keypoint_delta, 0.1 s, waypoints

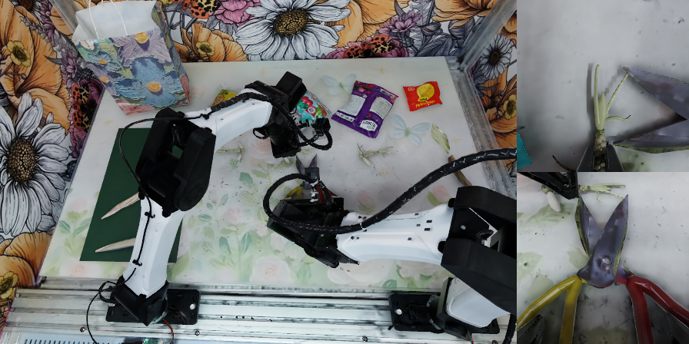R 85 686 263, 4 68 73, 100 -6 0, 92. L 46 688 408, 29 96 4, 13 0 -99, 10. Camera 702, -6 89 45, 100 6 0

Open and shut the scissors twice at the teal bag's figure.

R499501499498500501507498501 L501500500502500505503500496
